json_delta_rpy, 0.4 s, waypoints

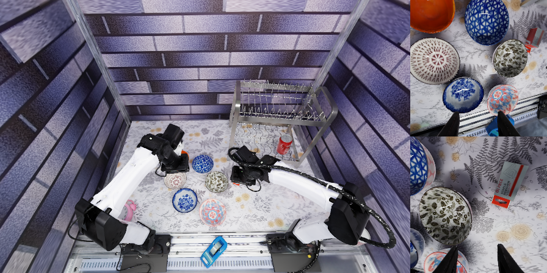R 241 -88 127, 27 24 -93, -10 -96 -27, 43. L 240 151 219, 16 -28 -95, -8 -96 27, 42. Camera -130 56 884, 64 0 -77, -1 -100 -1

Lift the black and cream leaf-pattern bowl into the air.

{"right": {"position": {"x": -7.3, "y": 10.7, "z": -0.8}, "rotation": {"roll": 0.8, "pitch": 2.6, "yaw": 1.3}, "grip": 0.45}, "left": {"position": {"x": 0.8, "y": 2.2, "z": 8.4}, "rotation": {"roll": -1.2, "pitch": -0.1, "yaw": -0.5}, "grip": 0.44}}
